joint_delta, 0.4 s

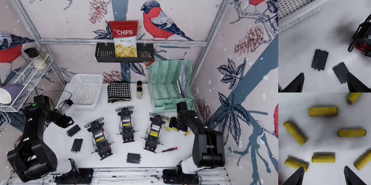R joints -2 88 52 -43 5 15, 289 -323 47, 18 -6 -98, -30 -96 0, 65. L joints 28 80 69 -66 20 55, 272 379 159, 33 -21 -92, -49 -87 2, 69. Camera -117 -41 903, 64 -2 -77, 1 -100 3

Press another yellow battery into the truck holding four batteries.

R499517479542497501501 L500500500500500500501
